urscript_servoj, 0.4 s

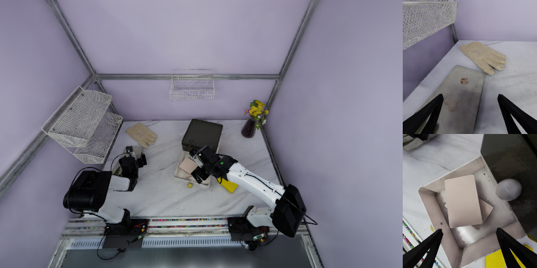R joints 45 76 60 -41 1 -3, 239 -67 157, 38 37 -85, 73 -68 3, 91. L joints -2 92 18 51 -20 -1, 372 344 75, 88 31 -37, 28 -95 -11, 95. Camera -122 -59 891, 63 -2 -77, -2 -100 1
servoj([0.7816, 1.3261, 1.0394, -0.7205, 0.0117, -0.0438]) # right
rq_move(9) # right
servoj([-0.0401, 1.6144, 0.3226, 0.8828, -0.3577, -0.0244]) # left
rq_move(0) # left

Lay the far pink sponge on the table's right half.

servoj([0.7586, 1.3420, 1.0796, -0.7071, -0.0872, -0.1202]) # right
rq_move(5) # right
